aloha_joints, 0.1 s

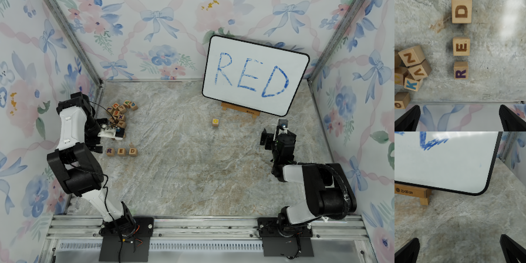R joints 4 89 21 44 12 0, 383 -315 80, 90 -15 -41, -13 -99 8, 93. L joints 22 105 90 -75 0 111, 319 430 124, -1 0 -100, -100 0 1, 92. Camera -104 12 972, 48 2 -88, 1 -100 -2
[0.387, 1.831, 1.573, -1.304, -0.001, 1.943, 0.99, 0.068, 1.560, 0.369, 0.774, 0.210, 0.002, 1.00]

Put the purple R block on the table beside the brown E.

done
